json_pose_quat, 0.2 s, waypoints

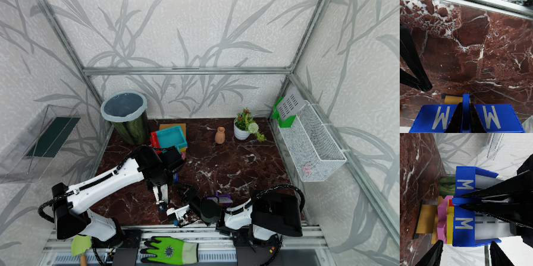R 167 33 190, 68 73 1, -1 -1 100, 54. L 169 95 195, 11 2 -99, -21 98 0, 8. Camera -116 -58 893, 64 -1 -77, -1 -100 0
{"right": {"position": [0.167, 0.033, 0.190], "rotation": [0.261, 0.256, 0.654, 0.662], "gripper": 0.054}, "left": {"position": [0.169, 0.095, 0.195], "rotation": [0.055, -0.106, 0.993, 0.005], "gripper": 0.008}}

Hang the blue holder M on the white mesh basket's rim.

{"right": {"position": [0.169, 0.038, 0.187], "rotation": [0.259, 0.258, 0.657, 0.660]}, "left": {"rotation": [0.055, -0.104, 0.993, 0.006], "gripper": 0.000}}
